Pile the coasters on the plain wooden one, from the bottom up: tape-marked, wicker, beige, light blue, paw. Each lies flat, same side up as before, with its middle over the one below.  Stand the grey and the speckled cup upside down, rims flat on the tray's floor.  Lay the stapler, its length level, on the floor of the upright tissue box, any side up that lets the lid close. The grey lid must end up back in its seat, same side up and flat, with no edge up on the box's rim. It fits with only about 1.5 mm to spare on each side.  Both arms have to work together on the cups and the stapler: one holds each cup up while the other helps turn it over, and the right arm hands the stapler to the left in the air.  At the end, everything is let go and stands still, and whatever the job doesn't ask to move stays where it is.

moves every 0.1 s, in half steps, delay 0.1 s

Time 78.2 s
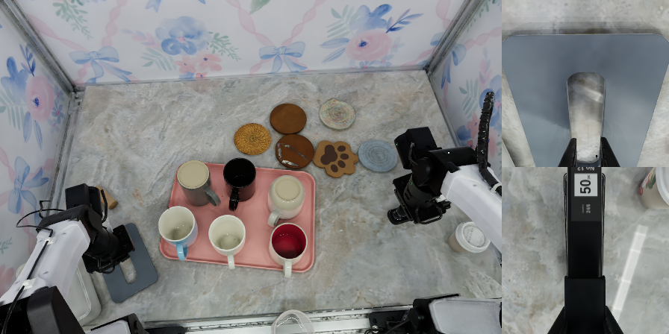C563 R593685317523597509531502405027 L423702291499600501586500551026

R413418514521446520490 L532400506505504492540
R398426525526436524490 L551390516505506486529
R391424536532432526490 L570382525509508481520
R386420546538430531490 L582378530512508477506
R382414555542430533490 L592380533514508475500
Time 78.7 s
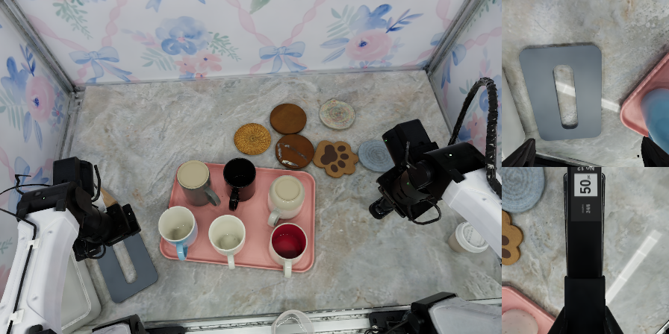C563 R575674318505597522563514423027 L430678299503599510589492546085

R377410559546428535490 L598384537516508473500
R373404561547428538490 L603392546516508469500
R369400563549426538490 L606402552516508467500
R365396562551426540490 L610412560518510467500
R363394564551424542490 L613416566521510465500
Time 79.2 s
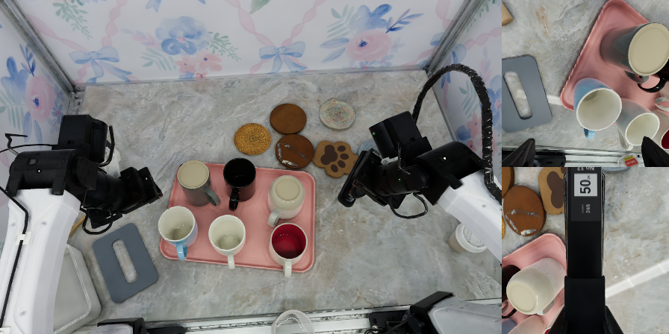C563 R556667324478592532583535457027 L449655311520595524589473535085

R359394564551422542490 L619418573525510464500
R357390564551422544490 L620420581527512464500
R353382561555420546490 L624418589533512462500
R351376557557418548490 L625414597537514463500
R356372554557420548490 L623408597539514461500
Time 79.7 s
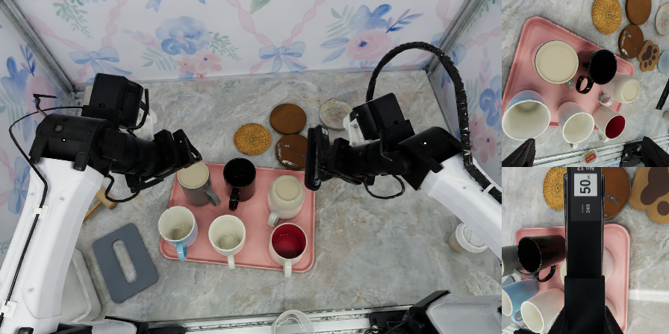C563 R537662331453583529586551493027 L468643323537587532586455524085

R358368550556420550490 L623400599539514461500
R381374537551432546490 L616410593537512465500
R402382527547444542490 L608420586534512468500
R433394513540460535490 L589452569526508476500
R451402508534472531490 L574474560521506482500
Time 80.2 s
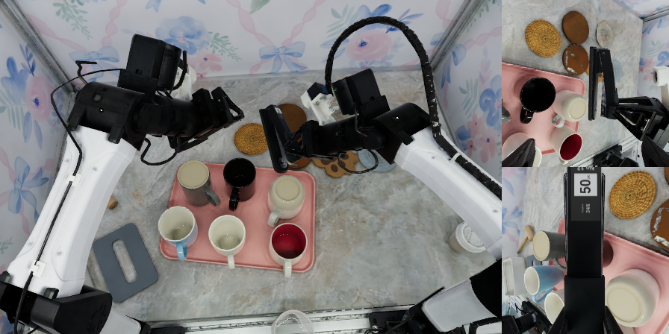C563 R520655338433571520574562528027 L489632338553574541578438510085

R461408507530478528490 L553486544517504485500
R465412509528482526490 L541486537517504487500
R465412511528484526490 L528480528517502489500
R467412512528484526490 L523480520515502491500
R471420510524486524490 L519484515513504493500
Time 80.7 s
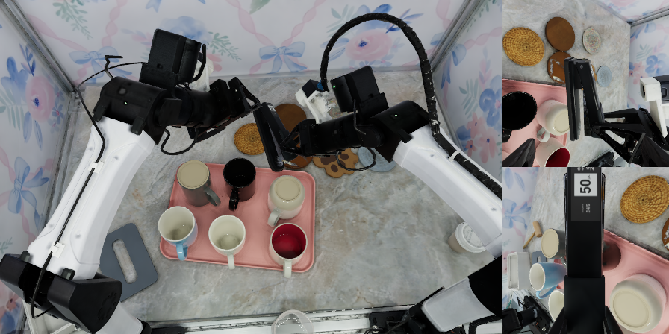C563 R518652338429568518570563534027 L495632344557570543575434508085

R477440506519490519490 L517486513512504495500
R486460501513494513490 L515488513512504495500
R494476500508498507490 L515488513512504495500
R500484498506500502490 L513490513510504495500
R502488496 L509488509508502497500
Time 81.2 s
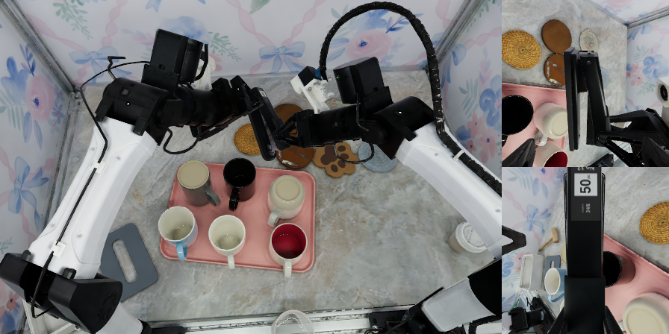C563 R514645340422560520562566543027 L496632345558568545574433506085

R504490496 L508488505506502496500
R502496498 L504494500
hold
R502508502
R502510502 L498496498
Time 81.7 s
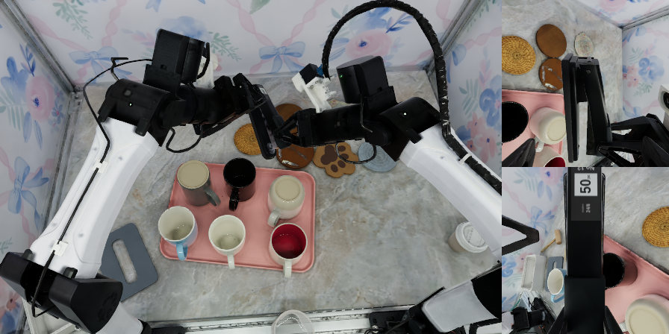C563 R514642339422558521561565545027 L498631346559566546573432503085

R502510502 L498496498
R502510502 L498496498
R502510502 L498496498
R504508502 L498496498
R504508502 L498496498
R502508502 L498496498
R502508502 L498496498
R502508500 L498496498
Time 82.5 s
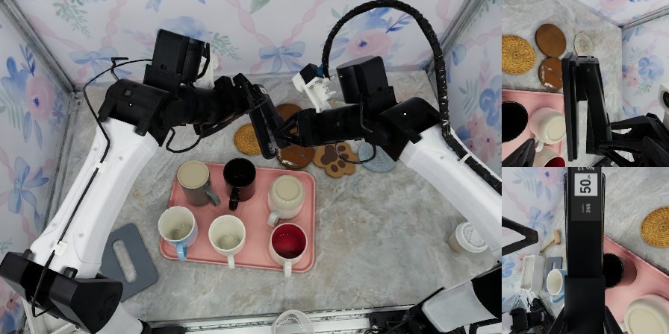C563 R514643339422559521561565545027 L498631346559566546573432503085

R502506500 L498496498
R502506500 L498496498
R500506500 L498496498
R500506500 L498496498
R500506500 L502502500
R500506500 L504506502
R500506500 L513518509502502502500
R500506500 L521530516504504502500
R500506500 L528540522504504502500
R500506500 L532548528
R500506500 L534548535
R500506500 L533554539
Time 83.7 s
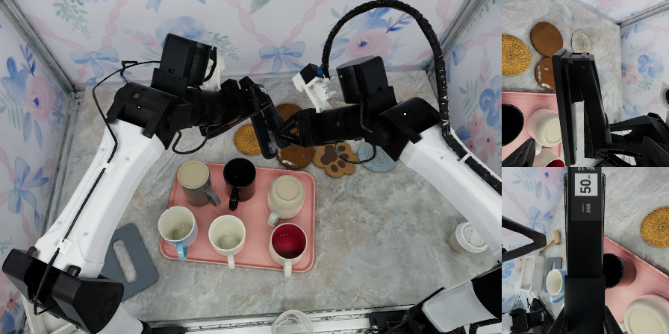C563 R514643339422559521562565545027 L502633346561565546573432500085

R500504500 L531560540
L529560538
L526552534
L520544530
L512538525498494502500
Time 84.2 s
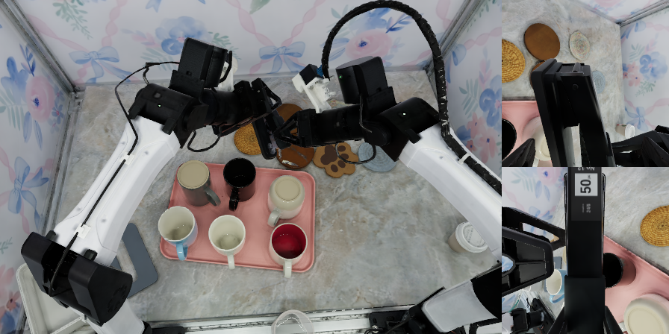C563 R514643339422559521562565544027 L506637350561565545573432498085

L509536521498494502500
L507534519496494502495
L507534517496496504495
L507532517496496502490
L507532517496496502490
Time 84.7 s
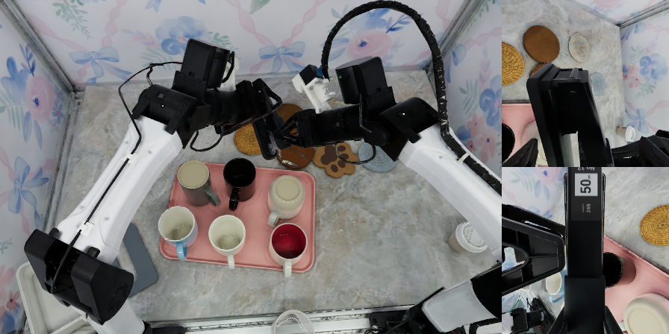C563 R514643339422559521562565544027 L506638351561564546573432498079

L505528512496496502490
L503520508496498502490
L502510504498498502490
L500502502500500500490
L500496500502500500490
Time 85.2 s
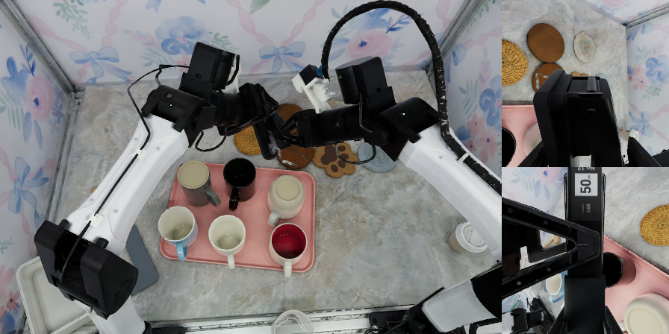C563 R514643339422559521562565544027 L507643353559566546574433501060

L500496498502500500490
L500496498500500500490
L500496498500500500490
L498498498500500500490
L498498498502502502490
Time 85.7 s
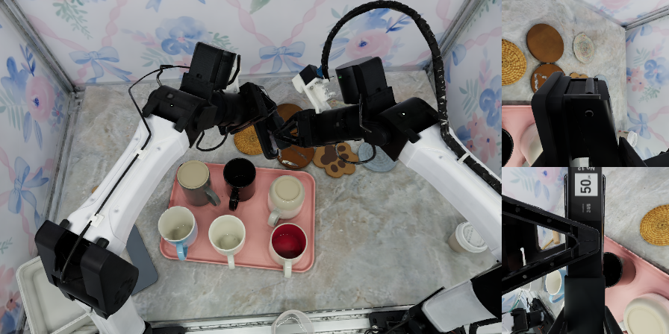C563 R514643339422560521562565544027 L508642353559566546573432503046

L496498498504504502490
L496498498504506504495
L496500498506506504495
L496500498506506504495
L496500498504506504505
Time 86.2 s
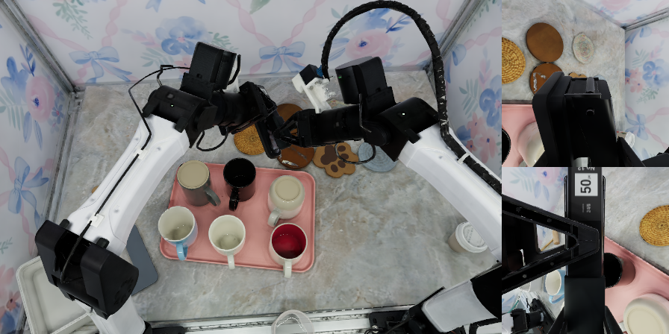C563 R514643340423560521562565544027 L508642353559566546573431504044

L496500498504506504500
L498500496504506504500
L500500496504506504500
L498500496504504504500
L498500496
L496500496
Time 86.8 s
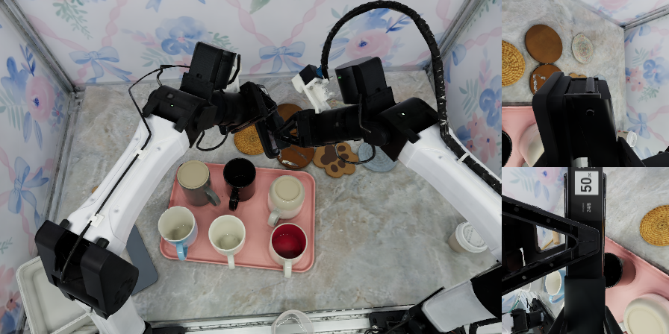C563 R514643339423560521562565544027 L508642353560565546574432501045

L496502496
L496502498
L496502498
L496502498
L498502496494498498500
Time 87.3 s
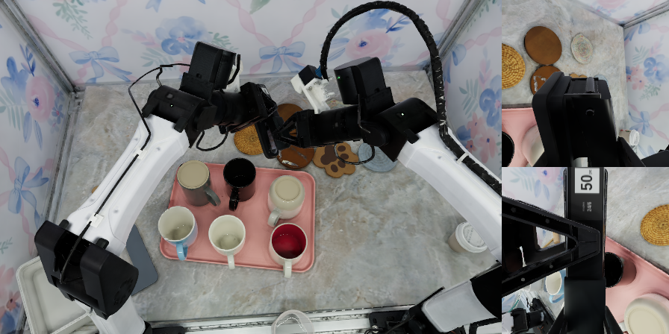C563 R514644339423560521562565544027 L508642353560565546574433498045

R502498500500498502536 L498502496
R500498498500498502536 L498502496
R502498500500500500529 L500502498494496498500
R504502502 L507482509499492490500
R504502504 L511474515503492486500
R504502502 L511472517503492486500
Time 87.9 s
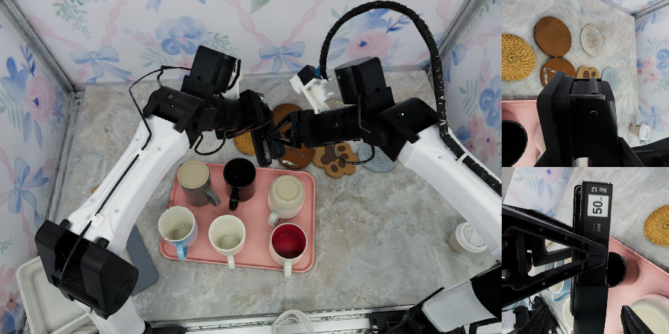C563 R513643339421559520560566545061 L506646350557570542578438499044

R512496501 L511474517503492486500
R520490499 L511476513505494488500
R541476493 L509480511505496490500
R557462484 L506484506502498494500
R559478486495508490532 L490494493
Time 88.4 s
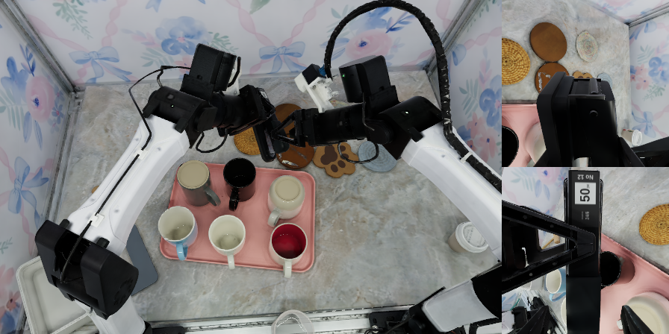C563 R517643340422559521562565544061 L507644352558567546575434501044

R551502488491510481532 L475500480498500502500
R534564502481520464517 L443512458491498507500
R527618520474532448500 L409524435487494513500
R521654538468540438500 L380534419483492519500
R517676545465546431500 L371542406478494522500
